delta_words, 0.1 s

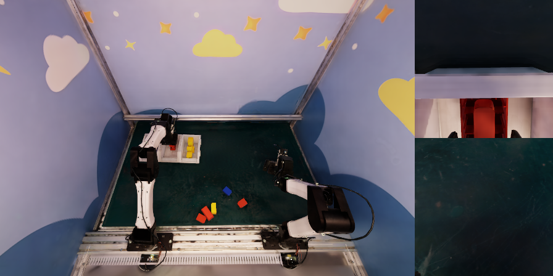R 393 846 486, 20 62 76, 97 1 -26, 97. L -227 851 641, 1 96 29, 100 0 -5, 40. Camera 908, 0 78 63, 100 0 0

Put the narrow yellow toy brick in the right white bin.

R right 0 tipaway 0 L right 10 up 69 near 36 tipaway 1 close 1
